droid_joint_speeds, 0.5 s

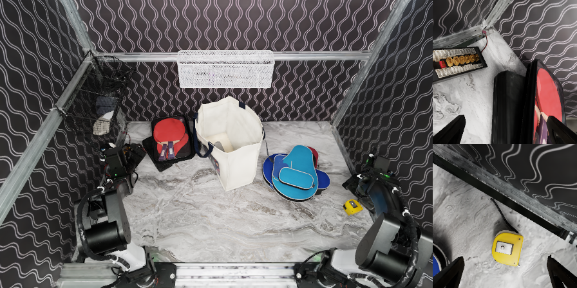R joints -29 77 51 -40 13 28, 247 -488 102, 22 -39 -89, -86 -51 1, 93. L joints 18 90 43 20 11 -42, 430 415 135, 88 10 -46, 41 -64 65, 93. Camera -137 62 892, 63 0 -77, 0 -100 0

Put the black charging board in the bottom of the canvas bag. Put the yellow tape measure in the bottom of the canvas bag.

[0.00, 0.00, -0.01, 0.00, 0.00, 0.00, 0.00, 0.24, 0.63, 0.64, -0.17, 0.28, 1.19, 0.00]
